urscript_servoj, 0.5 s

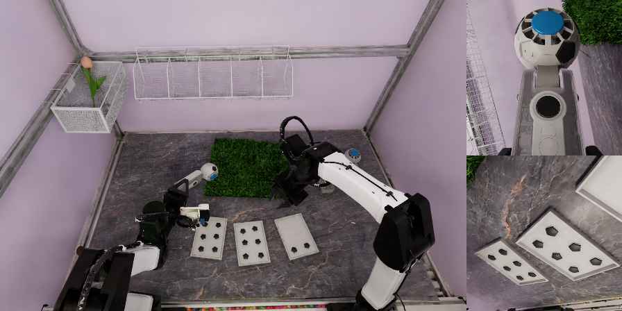R joints 29 103 90 -68 -23 75, 295 -72 147, -5 42 -91, -73 -64 -25, 32. L joints -9 79 14 56 9 102, 361 223 142, 95 -29 -14, -8 22 -97, 46. Camera -120 67 878, 64 -1 -77, -2 -100 -1
servoj([0.5001, 1.7983, 1.5697, -1.1831, -0.3954, 1.3171]) # right
rq_move(167) # right
servoj([-0.1590, 1.3747, 0.2527, 0.9852, 0.1490, 1.7858]) # left
rq_move(128) # left

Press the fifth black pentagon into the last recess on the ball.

servoj([0.4493, 1.6331, 1.2793, -1.1443, -0.2989, 1.1424]) # right
rq_move(168) # right
servoj([-0.3186, 1.4230, 0.2701, 0.9841, -0.1002, 1.6294]) # left
rq_move(254) # left
